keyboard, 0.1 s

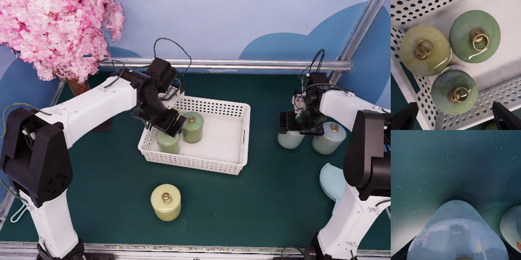R 332 685 511, 2 95 31, 100 1 -8, 79. L -86 615 479, 18 95 27, 84 0 -54, 93. Camera 751, 0 80 60, 100 0 0

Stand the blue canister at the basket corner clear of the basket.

R> x41
